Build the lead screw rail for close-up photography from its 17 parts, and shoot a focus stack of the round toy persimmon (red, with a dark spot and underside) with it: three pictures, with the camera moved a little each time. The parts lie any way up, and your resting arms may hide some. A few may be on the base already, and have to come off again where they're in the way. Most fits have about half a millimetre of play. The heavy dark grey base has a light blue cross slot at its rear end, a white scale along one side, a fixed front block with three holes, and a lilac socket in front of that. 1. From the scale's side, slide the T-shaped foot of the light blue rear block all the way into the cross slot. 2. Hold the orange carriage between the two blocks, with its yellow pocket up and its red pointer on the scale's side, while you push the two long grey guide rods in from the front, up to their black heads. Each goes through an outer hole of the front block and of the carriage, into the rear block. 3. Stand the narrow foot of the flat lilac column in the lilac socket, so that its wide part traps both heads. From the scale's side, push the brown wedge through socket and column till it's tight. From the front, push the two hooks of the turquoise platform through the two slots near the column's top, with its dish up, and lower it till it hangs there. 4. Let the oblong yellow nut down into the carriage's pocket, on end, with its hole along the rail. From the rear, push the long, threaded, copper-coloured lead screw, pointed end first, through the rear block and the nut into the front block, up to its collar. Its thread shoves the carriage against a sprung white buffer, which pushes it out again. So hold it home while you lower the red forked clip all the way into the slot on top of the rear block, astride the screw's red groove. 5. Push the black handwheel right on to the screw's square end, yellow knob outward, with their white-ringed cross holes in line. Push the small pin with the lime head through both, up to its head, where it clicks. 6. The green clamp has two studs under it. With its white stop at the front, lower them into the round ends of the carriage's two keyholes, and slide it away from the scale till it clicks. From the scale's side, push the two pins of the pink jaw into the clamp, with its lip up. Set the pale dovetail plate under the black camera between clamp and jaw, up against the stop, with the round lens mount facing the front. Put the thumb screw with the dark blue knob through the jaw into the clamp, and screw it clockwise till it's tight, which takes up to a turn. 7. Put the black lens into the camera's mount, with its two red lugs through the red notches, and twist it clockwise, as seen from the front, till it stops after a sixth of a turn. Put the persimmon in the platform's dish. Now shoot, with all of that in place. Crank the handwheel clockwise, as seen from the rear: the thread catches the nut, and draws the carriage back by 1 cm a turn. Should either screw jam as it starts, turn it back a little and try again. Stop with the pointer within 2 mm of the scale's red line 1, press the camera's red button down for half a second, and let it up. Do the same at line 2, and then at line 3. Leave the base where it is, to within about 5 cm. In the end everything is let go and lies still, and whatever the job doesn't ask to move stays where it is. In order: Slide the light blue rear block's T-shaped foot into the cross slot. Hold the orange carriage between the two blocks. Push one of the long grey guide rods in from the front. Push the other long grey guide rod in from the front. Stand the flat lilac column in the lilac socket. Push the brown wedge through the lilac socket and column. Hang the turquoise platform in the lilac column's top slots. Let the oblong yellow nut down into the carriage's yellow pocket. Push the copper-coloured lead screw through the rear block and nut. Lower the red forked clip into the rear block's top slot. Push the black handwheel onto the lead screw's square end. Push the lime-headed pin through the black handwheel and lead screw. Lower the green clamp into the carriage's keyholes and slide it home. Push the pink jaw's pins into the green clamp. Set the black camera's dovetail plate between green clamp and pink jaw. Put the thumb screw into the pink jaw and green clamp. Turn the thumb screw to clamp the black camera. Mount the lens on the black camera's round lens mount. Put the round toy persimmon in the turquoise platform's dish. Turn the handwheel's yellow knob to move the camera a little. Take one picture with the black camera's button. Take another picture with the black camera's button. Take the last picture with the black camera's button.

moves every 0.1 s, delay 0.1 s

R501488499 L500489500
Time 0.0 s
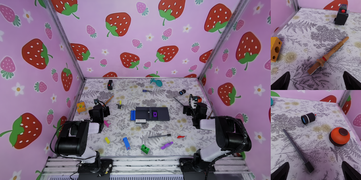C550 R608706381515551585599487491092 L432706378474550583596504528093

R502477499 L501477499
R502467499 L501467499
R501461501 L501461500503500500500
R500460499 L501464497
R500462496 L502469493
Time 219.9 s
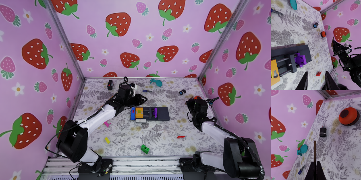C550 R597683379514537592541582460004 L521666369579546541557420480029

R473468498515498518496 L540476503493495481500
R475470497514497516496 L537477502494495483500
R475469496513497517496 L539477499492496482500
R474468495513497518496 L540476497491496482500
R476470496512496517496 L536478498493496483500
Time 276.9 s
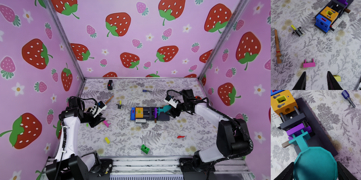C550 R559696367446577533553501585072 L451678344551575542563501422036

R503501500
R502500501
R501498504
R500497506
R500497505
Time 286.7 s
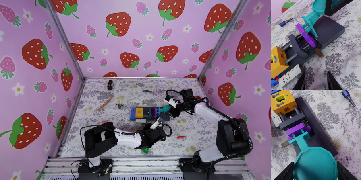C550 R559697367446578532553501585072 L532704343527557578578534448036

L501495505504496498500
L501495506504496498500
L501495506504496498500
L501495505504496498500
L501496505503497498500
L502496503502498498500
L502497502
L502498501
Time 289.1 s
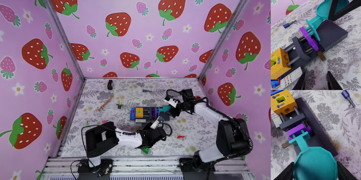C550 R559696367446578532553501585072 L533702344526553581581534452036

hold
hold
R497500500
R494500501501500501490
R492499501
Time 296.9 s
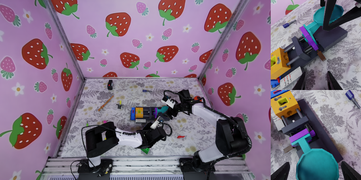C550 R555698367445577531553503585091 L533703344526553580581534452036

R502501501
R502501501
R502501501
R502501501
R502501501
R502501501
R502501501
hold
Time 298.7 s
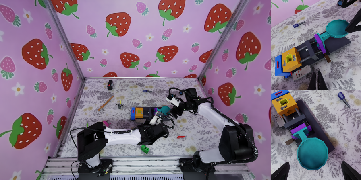C550 R564689364448578535556500583091 L529688345518557581590525463004

R524480469498499503500 L487507500489484498500
R522484464497499504500 L493513500488485497500
R521486462497500504500 L497515500488486496500
R520487458498501505500 L501521500486486495500
R518490455498501505500 L505524500485485494500
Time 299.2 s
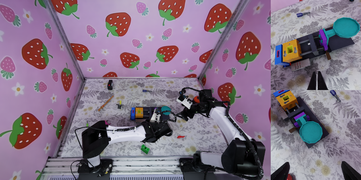C550 R577681355450577539561499580091 L529691344508566575595517475004

R512494460498500505500 L505523500487487495500
R507495464498499506500 L507530499486486495500
R503496466498499506500 L508536499485486495500
R500498471498499506500 L508531501487487495500
R496498479499498505500 L505532502488488496500
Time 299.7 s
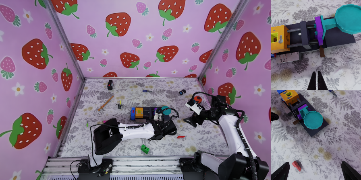C550 R585678344451576543565499576091 L535703344502577563599507487004

R493499487499497505500 L504528503489489497500
R493500492498497504500 L506526504490490497500
R494500493498498504500 L504524504491492498500
R494500494498499504500 L501520504493493498500
R494499495499499504500 L499516506495494498500
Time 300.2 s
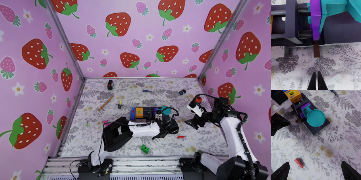C550 R585678343450576542564499577091 L538712344500583556600503494004

R494499495499499504500 L500512508497495498500
R494499495499499504500 L501511509498496498500
R495499495499499504500 L502510509498496498500
R496500496 L502510509498497499500
R498500497 L500507506499497500500
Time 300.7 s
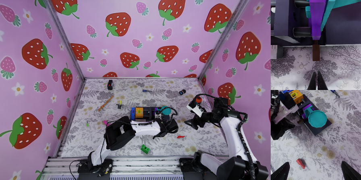C550 R583677342447575541563502578091 L538716346500584554600501497004

R499501498 L497506503499498501500
L496504502
L496504502
L496503502
L496504502
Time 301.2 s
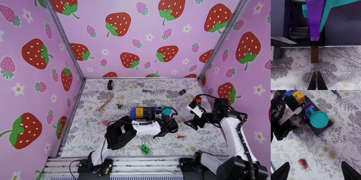C550 R583678341446574540563503578091 L539716346500584554600501497004

L496503502
L496504502
L496504502
L496503502
L497502501
L498501500
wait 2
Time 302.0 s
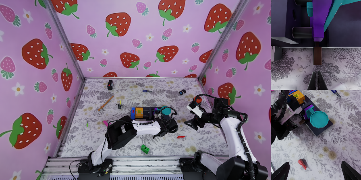C550 R583678341446574540563503578091 L538717346499585553600502499004

hold
hold
L501499503
L501500506500502501500
L500500507
L499500508
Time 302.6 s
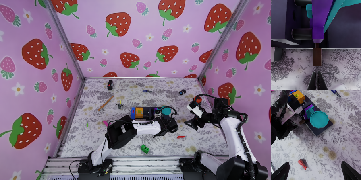C550 R583678341446574540563503578091 L538717347498585553600502499004

L500499508
L502499507
L502498507501502501500
L501497507502501501500
L500496509503500501500
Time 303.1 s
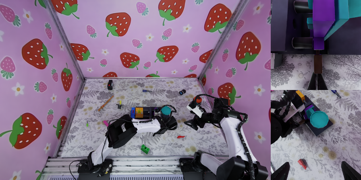C550 R583678341446574540563503578091 L538717350498585553600502499004

L499495512504500500500
L499494513505500500500
L499493515506499499500
L499491517507498499500
L499490519508498498500
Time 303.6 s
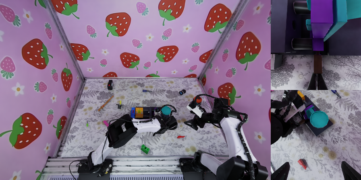C550 R583678341446574541563503578091 L538717350498585553600503499004

L500490519508498498500
L499488521509497498500
L499486524510497498500
L499485525511497498500
L500487524510496497500
L501488523509496496500
L501489520508497497500
L500491517507497498500
L500492515507498498500
L500493512506499499500
L500495510505500500500
L500496507504500500500
L500497504504501501500
L499499502503501501500
L499499501503502502500
L499500498502502501500
L499500496
L498501493501501502500
L497501492500501502500
L496501489
L497502487
L498501491500501500500
L500499496
L501497501501500498500
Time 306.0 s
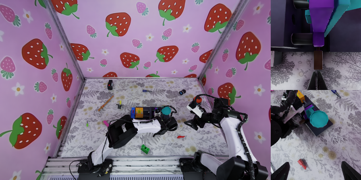C550 R583678341446574541563503578091 L537718348497585552600504499004

L501497501
L502497500
L502497499
L502497499
L501497499
L502497499
L501497499
L500498499
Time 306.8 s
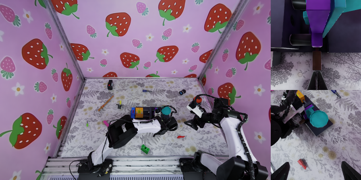C550 R583678341447574541563503578091 L538717349498585553600502499004

L499498499
L499497499
L500496500
L500495501
L500495501
L501495500
L501496500
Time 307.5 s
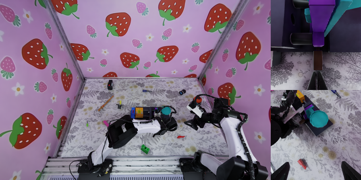C550 R583678341447574541563503578091 L538718348499585553600502499004

hold
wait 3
L500493493
L499486487
L498471483500500500531
L498460480500499499531
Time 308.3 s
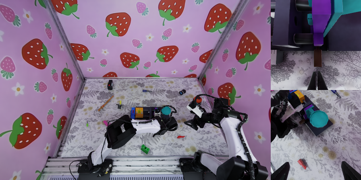C550 R583678341447574541563503578091 L538714347499585553600502499018

L483465490498497501517
L470474502495494503500
L459484509493493506500
L462494509493494506500
L459501508491494507500
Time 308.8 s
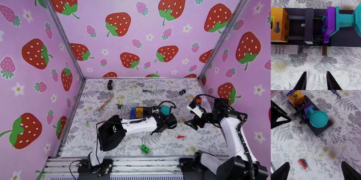C550 R583678341447574541563503578091 L529701347497586550600501504034

L458504505490495507500
L454503506489495507500
L463502504491496505500
L463501503490496504500
L462502501489496504500
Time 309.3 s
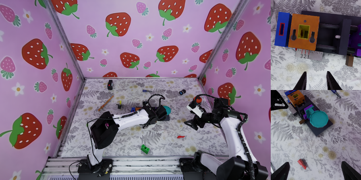C550 R583678341447574541563503578091 L515701351489590542599506513034

L456502501488496504500
L466503500490497504500
L466503498490497503500
L464504495489497502500
L456505494487495502500
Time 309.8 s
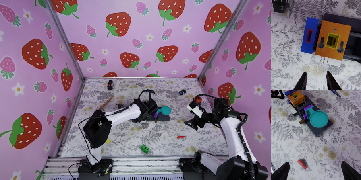C550 R583678341447574541563503578091 L501700353485594531598509519034

L466503496490496502500
L467503494489496501500
L465505490488496500500
L458506487486495500500
L467504490489496500500
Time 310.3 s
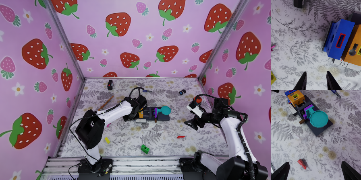C550 R583678341447574541563503578091 L485701353483597519595511528034

L470503487489496499500
L468505483487496497500
L460506479485494497500
L469505484488495498500
L472505481488495496500
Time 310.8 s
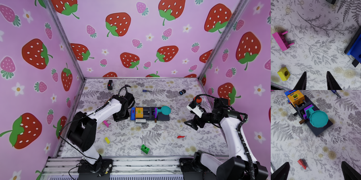C550 R583678341447574541563503578091 L470701350485599507592512538034

L472506477487495495500
L466506472486493493500
L464506469485491492500
L469507465485491490500
L476507467486493490500
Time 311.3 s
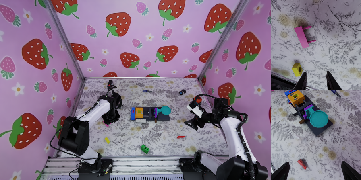C550 R583678341447574541563503578091 L457702343493600494587509548034

L481507467487493489500
L486507469489493489500
L489507470490493489500
L493506474491495491500
L498507479493496492500
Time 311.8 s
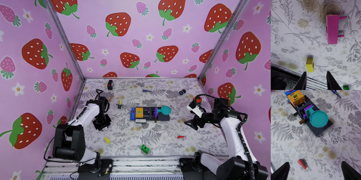C550 R583678341447574541563503578091 L448705333505599484581505559034

L500509483494498493500
L501510485495498493500
L501509489496498494500
L501508491497498494500
L502507493497498495500
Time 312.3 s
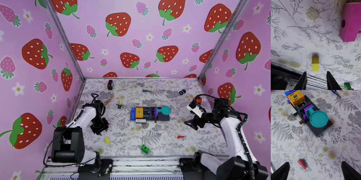C550 R583678341447574541563503578091 L447708328511598481579503562034

L503505492497498496500
L505503492496499497500
L505501493496500497500
L504501494496500497500
L503501494496500498500
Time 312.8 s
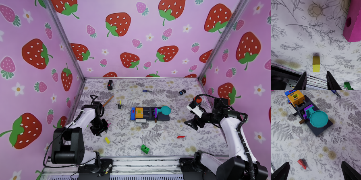C550 R583678341447574541563503578091 L447709327513597481578502563034

L503501494496500498500
L503501494496500498500
L503501494496500498500
L503501494496500498500
L502501494496500499500
L501501495497500499500
L501502497
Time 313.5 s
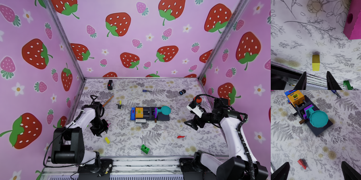C550 R583678341447574541563503578091 L448708326514597479578502563034

L500501498
hold
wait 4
L501503500
L503505500
L503507500500500501500
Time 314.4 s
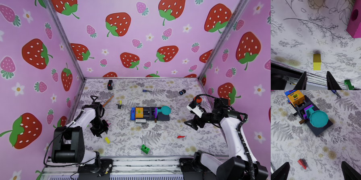C550 R583678341447574541563503578091 L448709325515596477578503563034

L503508502
L503509503
L503509503
L503509503
L503509504
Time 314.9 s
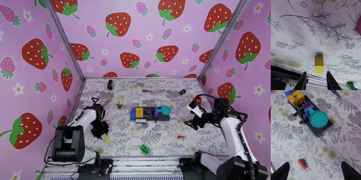C550 R583678341447574541563503578091 L448713323515596476578504562034

L503509504
L504509505
L504509505
L503508505
L503508504
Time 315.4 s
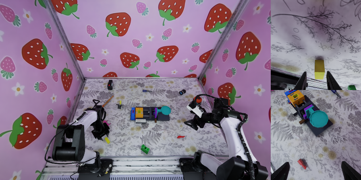C550 R583678341447574541563503578091 L449716323514596476578504562034

L503509504
L504508504
L504509505
L504509505
L503508505
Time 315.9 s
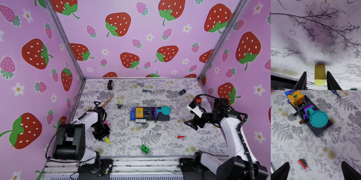C550 R583678341447574541563503578091 L449719322514596476578504562034

L502504506
L501501508503499500500
L501500507503499500500
L501500507503499500500
L501500506
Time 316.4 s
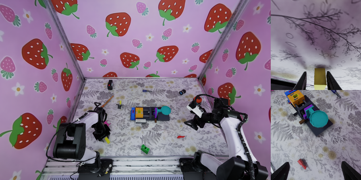C550 R583678341447574541563503578091 L449720322514596476578504562034

L501500506
L501500506
L501499505
L501499504
L501499503
L501499502
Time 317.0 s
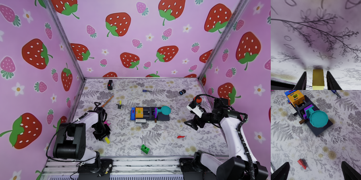C550 R583678341447574541563503578091 L449720323514596478578503563034

L501499502
hold
hold
hold
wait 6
L500499501500500500466
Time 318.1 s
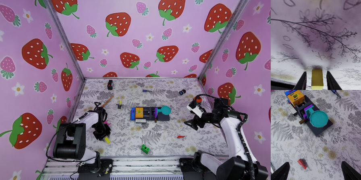C550 R583678341447574541563503578091 L450720324514597478578503563034

L500499500500500500466
L500500500500500500483
L500500499500500500483
L499500499500500500483
hold
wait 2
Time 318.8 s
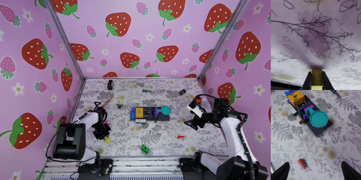C550 R583678341447574541563503578091 L450720324514597479578502563018

hold
L500487501
L500474504502501500490
L498463510506504503490
L497460511509508505490
L497470514512511508490
L497480517514513510490
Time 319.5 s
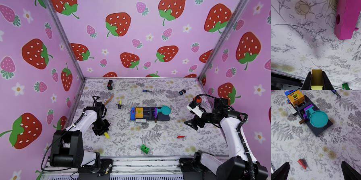C550 R583678341447574541563503578091 L450707330512599491580496559018

L498488523517514511490
L499489531520514511490
L501488538522513511490
L503488541524513511490
L505488543524513511490
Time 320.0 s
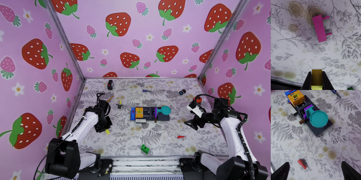C550 R583678341447574541563503578091 L452703336501600509590495544018

L507487544525512511490
L509487544525511511490
L511487544526511511490
L514486545526510511490
L516486545526510511490
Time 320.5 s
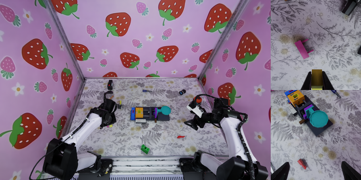C550 R583678341447574541563503578091 L458699349495594535596495527018

L519483545527509510490
L522482545528508509490
L526481543528507509490
L529479542529507508490
L520483534523504506490
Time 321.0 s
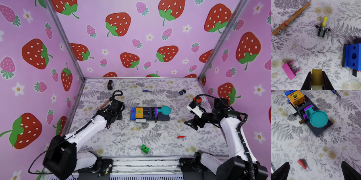C550 R583678341447574541563503578091 L469693361495579560599498512018

L521482531523502505490
L526480530524502505490
L524483525521502504490
L528483523522502503490
L530481523524501502490
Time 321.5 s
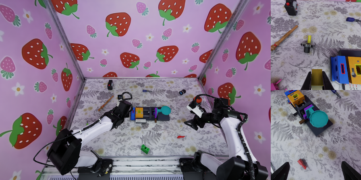C550 R583678341447574541563503578091 L479689368496565576600500505018

L529482520522500502490
L533484517522500501490
L534484514524499500490
L535485512523499500490
L533491507521498500490
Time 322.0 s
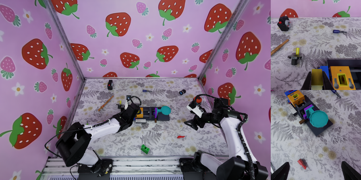C550 R583678341447574541563503578091 L494687371500548588600503498018

L527492506520496498490
L523493503518496497490
L518494502516496497490
L510493503513496497490
L506495503511496497490
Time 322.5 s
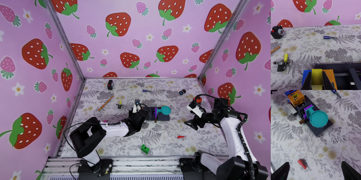C550 R583678341447574541563503578091 L504688371501534594600504497018

L504499502509496498490
L504503501507497499490
L504505499506497499490
L503505499506497499490
L503505499506497499490
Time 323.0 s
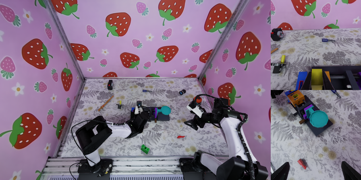C550 R583678341447574541563503578091 L507689371500529596600503499018

L501503500505498499490
L501501500504498498490
L501499501503499497490
L501500501503499497490
L501500500503499497490
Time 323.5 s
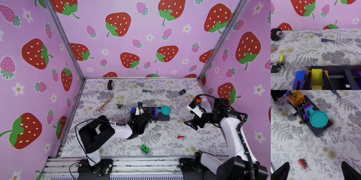C550 R583678341447574541563503578091 L508690370500528596600503499018

L501500500503499498490
L500501500502499498490
L500501500502499498490
L500501500502499498490
L501504500
L502507500500500499490
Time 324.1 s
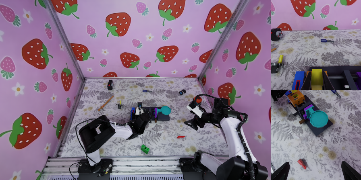C550 R583678341447574541563503578091 L508691370501527596600502499018

L502505500
L500505500
L499506499501499497490
L499506499501499497490
L499507499501498497490
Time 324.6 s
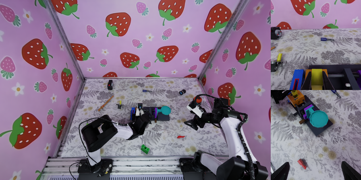C550 R583678341447574541563503578091 L508694370501528596600502499018

L500505500502498497490
L500504500502498497490
L499502500
L499499501501499499490
hold
